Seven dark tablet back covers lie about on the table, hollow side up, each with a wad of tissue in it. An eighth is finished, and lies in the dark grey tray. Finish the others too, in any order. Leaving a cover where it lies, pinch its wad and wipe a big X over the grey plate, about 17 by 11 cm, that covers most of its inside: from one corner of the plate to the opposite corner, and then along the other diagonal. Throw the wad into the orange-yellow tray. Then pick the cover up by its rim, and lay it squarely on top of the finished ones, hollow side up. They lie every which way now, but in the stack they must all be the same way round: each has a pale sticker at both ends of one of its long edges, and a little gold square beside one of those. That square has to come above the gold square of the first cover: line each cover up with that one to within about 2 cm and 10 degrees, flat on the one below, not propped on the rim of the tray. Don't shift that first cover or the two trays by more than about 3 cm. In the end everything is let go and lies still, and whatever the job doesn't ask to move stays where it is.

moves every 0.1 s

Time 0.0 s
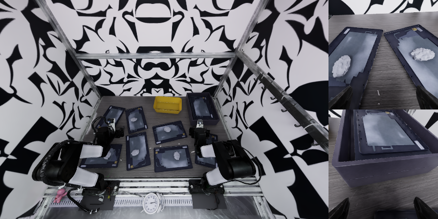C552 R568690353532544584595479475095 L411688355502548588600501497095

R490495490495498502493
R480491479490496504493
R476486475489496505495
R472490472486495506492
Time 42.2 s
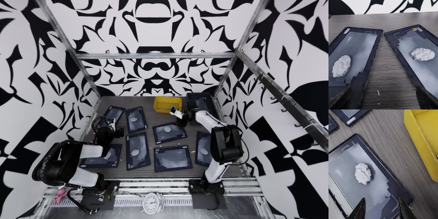C552 R522680359447580528542496591048 L411688355501548588600501498095

R499506453497490495494
R501508450496489494494
R502512441495488493500
R501509452496490494500
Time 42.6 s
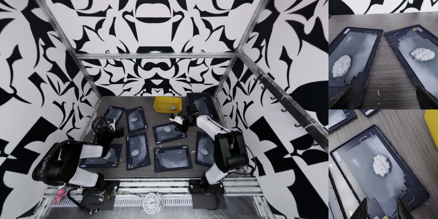C552 R522681348447581523534496594043 L411688355501548588600501498095

R502509452496490493494
R504511449496490492494
R505514440495489491500
R505511450495491492500
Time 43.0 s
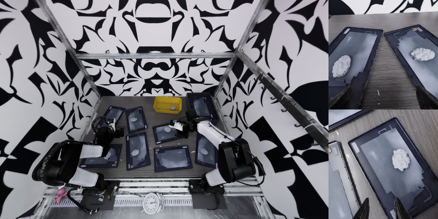C552 R522682336448583518525495597038 L411688355501548588600501498095

R506511451496491492494
R507513449496490491494
R507516439495489490500
R507513450495491491500
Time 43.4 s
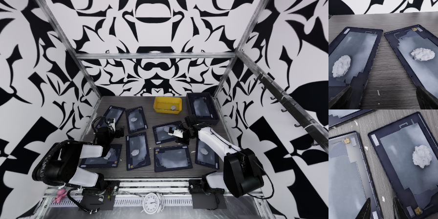C552 R521683325450585514517494598033 L411688355501548588600501498095

R508513451495491491494
R509515449495491491494
R510518440494490490500
R510515450494492491500
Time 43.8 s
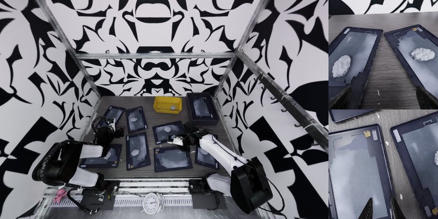C552 R521684313452587510509493599027 L411688355501548588600501498095

R511515451495492490494
R512516449495492490494
R512518442495491489500
R513516451494493490500
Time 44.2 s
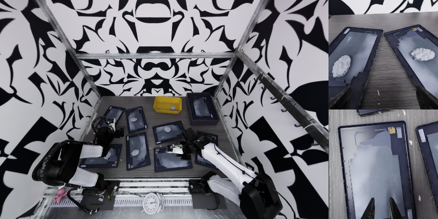C552 R521685301455589507498491600022 L411688355501548588600501498095

R514516458494495490500
R515517463494497490500
R515517463494496490500
R515515466495497490500
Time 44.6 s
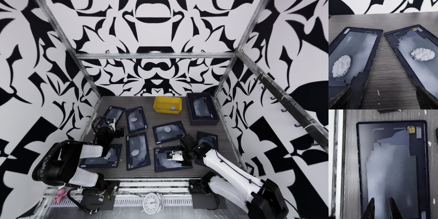C552 R521687294457590504493492599022 L411688355501548588600501498095

R515514471495498491500
R516514474495499491500
R516514477495499491500
R515514477496498491500
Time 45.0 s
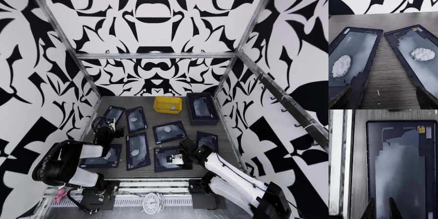C552 R521687289458591503491492599022 L411688355501548588600501498095

R515514477496498491500
R516514477496498491500
R516513481496499492500
R516513485496500492500
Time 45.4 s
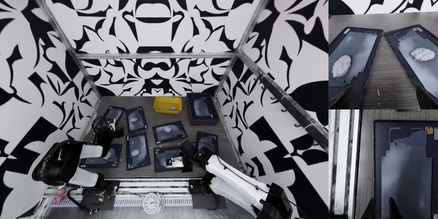C552 R521687287459591503489492599022 L411688355501548588600501498095

R515513487496500492500
R515513487496500492500
R515513487496499492500
R515513487496499492500
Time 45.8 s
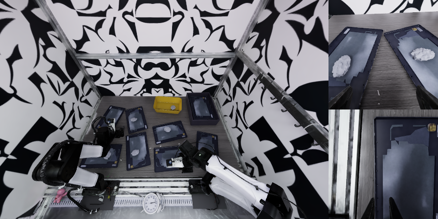C552 R521688286460592502489493599022 L411688355501548588600501498095

R513510489497499494500
R508506493498500496500
R504502497
hold
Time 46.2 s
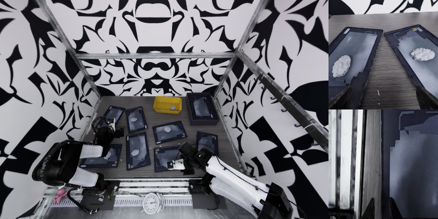C552 R525691283466594499489497599022 L411688355501548588600501498095

hold
hold
hold
R499508500
R498515499
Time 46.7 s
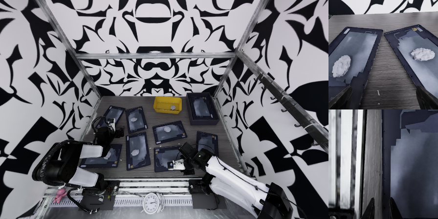C552 R525692283466594499489497599022 L411688355501548588600501498095

R498519500
R495515502
R493511506503499503500
R492509506503499503500
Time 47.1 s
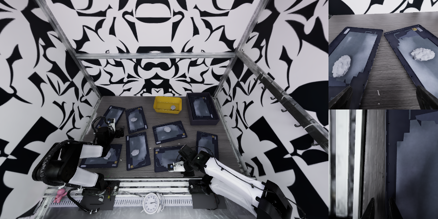C552 R526697282467594498489498599022 L411688355501548588600501498095

R493509505502499502500
R494508505
R494508504
R495507504502500502500
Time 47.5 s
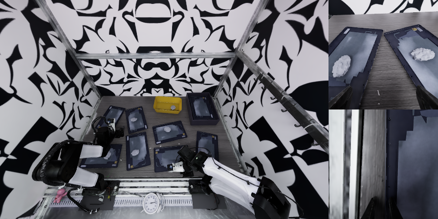C552 R525700282467594498488498599022 L411688355501548588600501498095

R495505504
R495504504502500502500
R495504504502500502500
R495504504502500502500
R495504504502499502500
R495504504502499502500
R495504504502499502500
R495504504502500503500
R495504504502499502500
R495504504502499502500
R495504504502499502500
R495504504502499502500
R495504504502500502500
R495504504502500502478
R495504504502499502478
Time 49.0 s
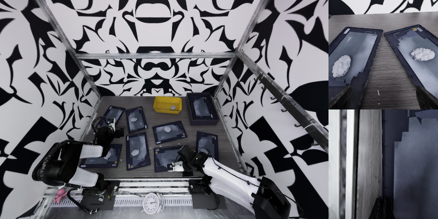C552 R525700283467594500489496599008 L411688355501548588600501498095

R496504500500499502493
R497504499
R497504499
R497504499
R497481499
R497458499
R498436500
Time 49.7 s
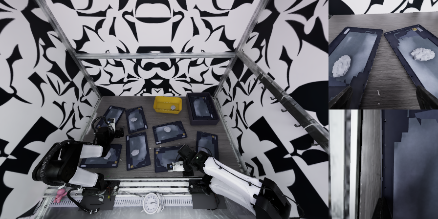C552 R525695283468595499489497599002 L411688355501548588600501498095

R496421503500500502499
R499442500
R504470495
R507492491496500498499
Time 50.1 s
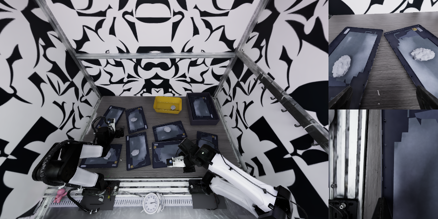C552 R523679285465594501489494599002 L411688355501548588600501498095

R504495494
R499493499
R497493501
R496492502501500503499
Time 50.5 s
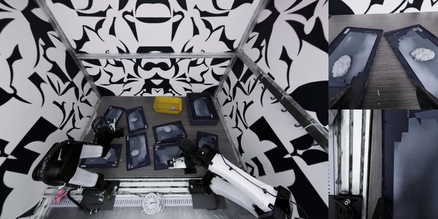C552 R525680283468595498489498599002 L411688355501548588600501498095

R496492502501500503499
R496493503502500503499
R497495502
R498498501
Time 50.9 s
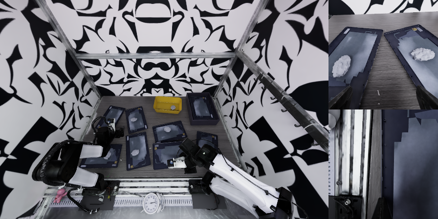C552 R525678283466594499489497599002 L411688355501548588600501498095

hold
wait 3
R504496515500506500499
R508491529500512501499
R511489535500514500499
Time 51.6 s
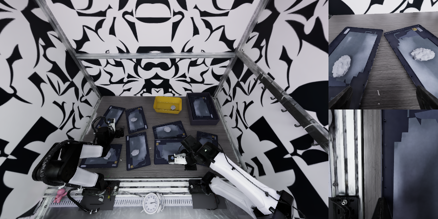C552 R525676287465594502495496600002 L411688355501548588600501498095

R512491536500514499499
R513494534499513499499
R514496532498512499499
R514495534499513500499
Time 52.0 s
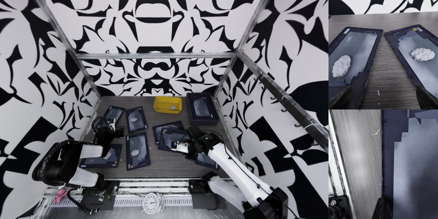C552 R530673301467594509516496599002 L411688355501548588600501498095

R513495535499513500499
R511495534499513500499
R511494537500514500499
R512494539501516500499
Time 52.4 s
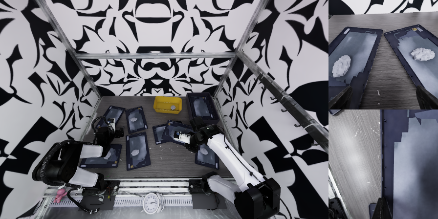C552 R533671310468594512529497596002 L411688355501548588600501498095

R512495537501516500499
R513497539500517500499
R514498542500518499499
R515499540500517499499
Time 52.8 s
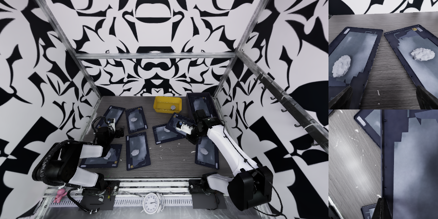C552 R537669324470594518547498588002 L411688355501548588600501498095

R516500541501518498499
R517501542501519498499
R517502540501518498499
R518502543501519498499
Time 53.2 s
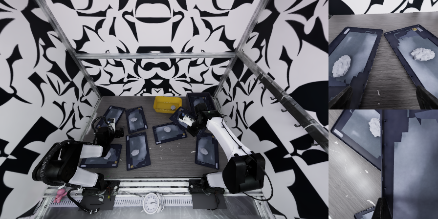C552 R541668336473594522561499579002 L411688355501548588600501498095

R519502544501520498499
R518501541501519497499
R519502543501520497499
R519503543500521497499
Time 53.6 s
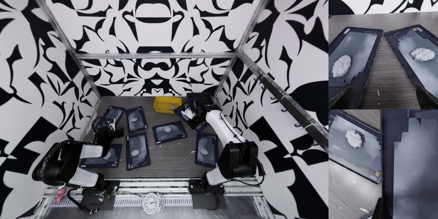C552 R544668346477594526573499569002 L411688355501548588600501498095

R519503540500520497499
R520504542501521497499
R521504542501521497499
R520504540501520497499
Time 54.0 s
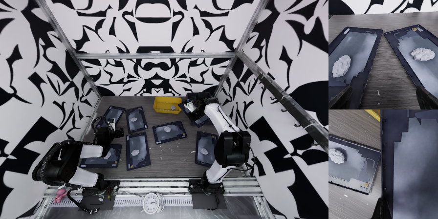C552 R548668361483594530585499552002 L411688355501548588600501498095

R522504542501521497499
R522505543500521497499
R521504540500520497499
R522506538499521497499
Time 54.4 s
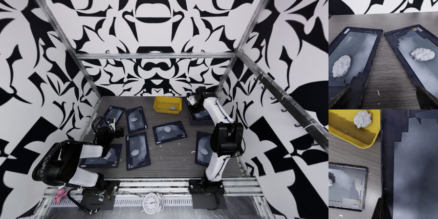C552 R552668375489593534593498536002 L411688355501548588600501498095

R523507533498521497499
R522507531497520497499
R519508520497515497499
R517508515497513497499
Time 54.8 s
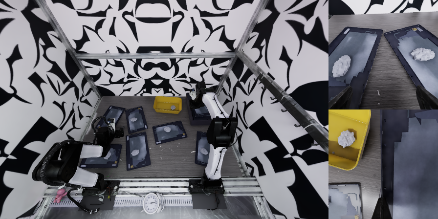C552 R555668385493593536597498522002 L411688355501548588600501498095

R516508511497512497499
R516507514497512496499
R515508513497511496499
R515508510497509496499
